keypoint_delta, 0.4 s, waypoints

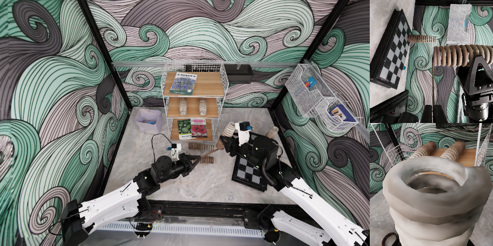R 175 573 370, -52 27 81, 85 21 48, 47. L 48 636 291, 87 16 47, 14 -99 9, 3. Camera 897, -2 79 62, 100 2 0

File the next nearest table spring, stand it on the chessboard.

R500500500521505512479495488 L510496505499503502501494503
